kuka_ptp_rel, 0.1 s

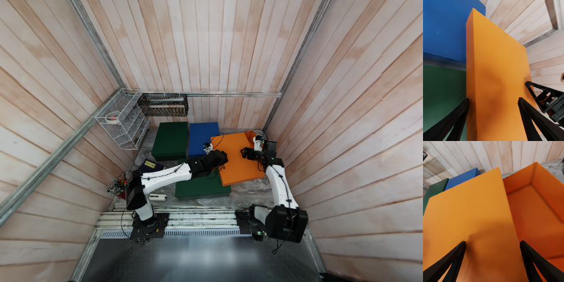R joints -9 67 56 -33 -25 5, 342 -292 210, 72 30 -63, 7 -93 -36, 90. L joints -63 101 87 -25 -26 -71, 293 -108 226, 71 -42 -57, 5 -77 63, 78. Camera -118 -50 874, 64 -1 -77, -1 -100 0

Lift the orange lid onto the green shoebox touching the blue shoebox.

R: PTP_REL {A1 2.61, A2 -2.41, A3 -1.53, A4 0.23, A5 2.20, A6 2.25}
R: GRIP(89.5)
L: PTP_REL {A1 -0.41, A2 -1.57, A3 -1.14, A4 -1.75, A5 -0.67, A6 -0.55}
L: GRIP(77.1)
